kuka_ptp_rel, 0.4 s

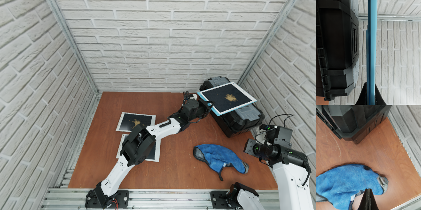R joints -24 50 50 -61 0 1, 198 -391 172, 46 -21 -86, -42 -91 0, 0. L joints -50 134 106 26 9 -91, 423 -240 239, 51 -86 -2, 4 -1 100, 6. Camera -53 65 800, 64 0 -77, 1 -100 1

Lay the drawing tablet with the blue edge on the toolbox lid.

L: PTP_REL {A1 -2.23, A2 18.39, A3 29.17, A4 -10.34, A5 -4.20, A6 0.32}
L: GRIP(0.0)
